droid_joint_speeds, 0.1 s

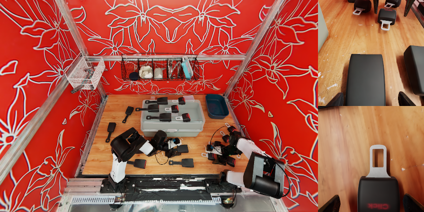R joints -20 75 32 -55 -24 -102, 160 -290 31, 4 42 -90, 99 -16 -3, 77. L joints -46 113 38 40 37 21, 210 -65 27, 1 -89 -45, -100 -3 4, 69. Camera -129 66 887, 65 0 -76, 0 -100 0

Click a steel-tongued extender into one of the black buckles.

[0.03, 0.04, -0.08, 0.17, 0.00, 0.03, 0.23, -0.03, 0.12, 0.07, 0.02, -0.02, 0.04, 0.31]
